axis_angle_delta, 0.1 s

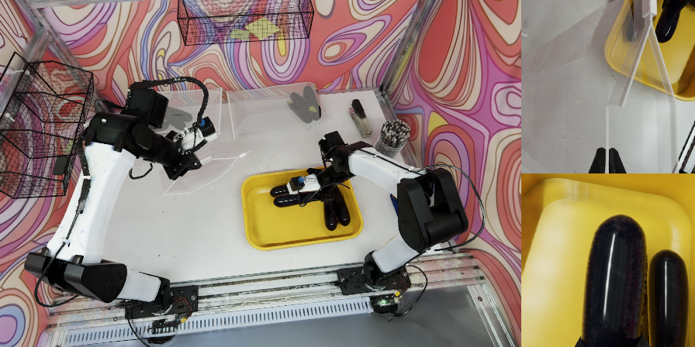R 246 -131 74, -8 61 -79, 98 19 5, 28. L 272 151 279, 20 -44 -88, -90 -43 1, 1. Camera -114 14 865, 50 -3 -86, -10 -99 -3

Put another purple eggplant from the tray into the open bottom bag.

right position: -1.2 1.9 5.0; rotation: 0.11 0.54 -0.83 13.8; gripper: 1.7
left position: 0.0 0.0 0.0; rotation: 0.08 0.20 -0.98 0.1; gripper: 0.0
